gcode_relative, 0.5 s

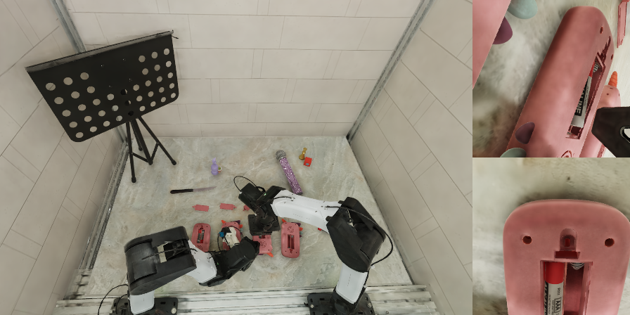R 236 -72 47, 1 1 -100, 8 -100 -1, 0. L 194 -54 32, 57 -60 -56, 40 -40 83, 0. Camera -106 53 902, 63 -4 -78, -3 -100 3

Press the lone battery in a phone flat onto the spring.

T1 G91 G1 X-5.2 Y-4.6 Z-15.0 A-1.5 B1.5 C0.0 S0.0
